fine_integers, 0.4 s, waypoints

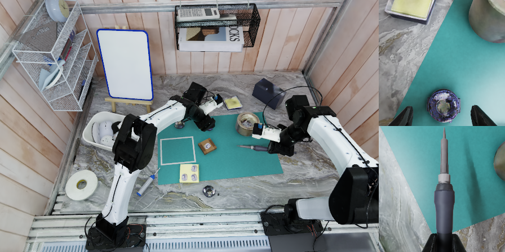R 236 -266 122, 11 28 -95, 93 -38 0, 15. L 433 -60 52, 25 -51 -82, -90 -43 0, 63. Camera -141 43 871, 56 -2 -83, -7 -100 -2
23621,-26583,12206,-24463,-16422,-3709,1467,43278,-6042,5188,23123,-14537,7209,6261

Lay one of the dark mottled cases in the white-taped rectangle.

23638,-26559,12232,-24451,-16418,-3723,16,43005,-6220,2053,23226,-14605,6999,6392
